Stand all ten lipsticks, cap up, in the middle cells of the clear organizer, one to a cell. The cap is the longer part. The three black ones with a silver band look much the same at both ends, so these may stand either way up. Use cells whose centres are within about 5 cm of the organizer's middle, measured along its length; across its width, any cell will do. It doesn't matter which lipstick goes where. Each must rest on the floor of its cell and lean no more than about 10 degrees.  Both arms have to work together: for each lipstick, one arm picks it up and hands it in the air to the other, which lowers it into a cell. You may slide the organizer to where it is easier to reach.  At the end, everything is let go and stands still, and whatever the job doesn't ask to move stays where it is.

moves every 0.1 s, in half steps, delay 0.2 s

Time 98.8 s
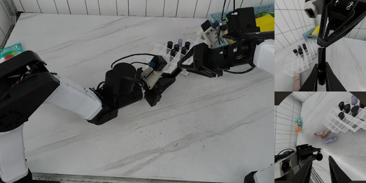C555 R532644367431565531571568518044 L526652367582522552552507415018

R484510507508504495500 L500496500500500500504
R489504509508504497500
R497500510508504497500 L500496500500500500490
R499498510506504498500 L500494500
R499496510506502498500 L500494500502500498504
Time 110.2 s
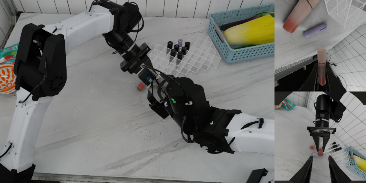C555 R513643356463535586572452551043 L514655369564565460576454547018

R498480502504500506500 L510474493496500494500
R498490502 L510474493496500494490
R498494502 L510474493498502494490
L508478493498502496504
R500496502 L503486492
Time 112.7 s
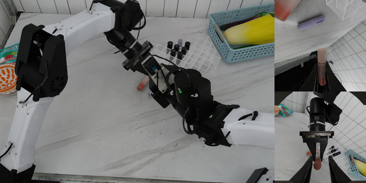C555 R513640363459527587575455549043 L516651368566562458574454550018

R506538496494498494500 L500500500500500500490
R506538494493498492500
R506534496494500494469 L500500500502500500504
R502518496496500496469
R502506500498500498483 L500500500500500500490
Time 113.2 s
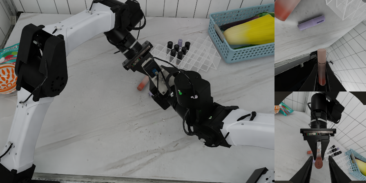C555 R514644363459530586574455550029 L516651368566562458574454550018

R502502500500500498493
R502502500500500498493 L498500500500500500504
R502502500500502500494
R502502500500500500504 L498500500500500500525
L498500500500500500525
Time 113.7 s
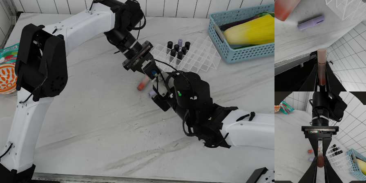C555 R514644363459530586573455551019 L516651368566562458574454550018

R500502500500500500490 L498500500500500500516
R500498500500500500504
hold
hold
L485486509
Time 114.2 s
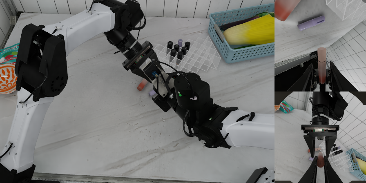C555 R514645363459531586573454551019 L516651368566562458574455550042

L471472520
R501482490 L462478533522512505500
R503468482498502500500 L457490547545520509500
R529456514488508503500 L461520543563530518500
R556448552480514505500 L466540538576538523500
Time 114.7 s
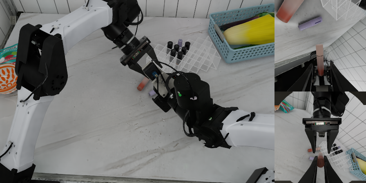C555 R515644361460533585572454552019 L512648373565566462576449540042

R574456593464526508500 L475546540584542526500
R583478603449530511500 L481540541592544528500
R573502597437530516500 L489520545598546526500
R570522590427532519500 L494504555604548525500
R568530582427534523500 L494498567604546525500
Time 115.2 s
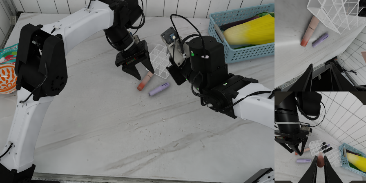C555 R531633383476547585585468542019 L508661374544587479589455498042

R565528576430538527500 L495502573602544527500
R560534560439534524500 L495504573592538528500
R553538549447530524500 L497502572586532526500
R534550522459522519500 L501494570576526521500
R519554509469516514500 L500486566567520518500
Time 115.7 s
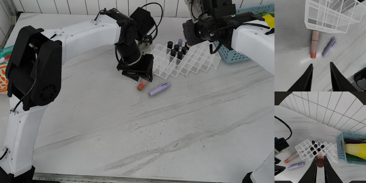C555 R544635401486569571595491528019 L506669377527596506588478459042

R504548494479508511500 L504474560555512508500
R496534494489504509500 L505468552544506503500
R494514498494502506500 L507458544534502498500
R494510498 L509454540528500496500
R494508498 L510450533524498494500
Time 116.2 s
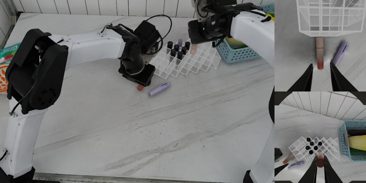C555 R547643402487577563597498523019 L505675381520595523584495447042

R494510498 L508452530522498495500
R496508498 L508452528522496495500
R498508500 L506452526520496497500
R498508500 L505458522518496497500
R498504498 L505474516512498497500
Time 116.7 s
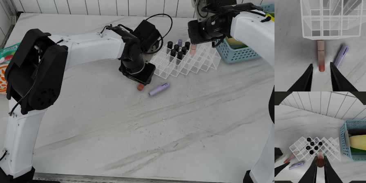C555 R547644402486577562598500522019 L505671384521593529584498446042

L503490510506498498500
L500500504
hold
hold
hold
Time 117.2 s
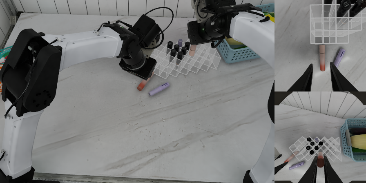C555 R547644402486578562598500522019 L506669386522592534585499447042

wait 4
L500504498
hold
R500492506504500500500 L504510500
R499488512508500501500 L508518501498496500500
R499488512508500501500 L510534503
R499490510508500499500 L510548505
R499494508 L511562507
R499498508504500500500 L508574503496498504500
R501506508502500500500 L506572502496498506500
